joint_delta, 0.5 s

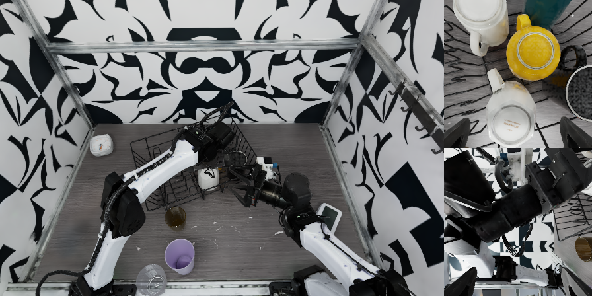R joints 17 60 26 34 -47 90, 263 -94 269, 43 90 0, -2 0 -100, 95. L joints -46 128 126 -67 -19 -49, 400 -17 161, 45 1 -89, 11 -99 4, 95. Camera -121 -56 889, 63 -1 -78, -1 -100 0

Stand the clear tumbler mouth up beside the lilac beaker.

R500500500500500500501 L484403456414522584497
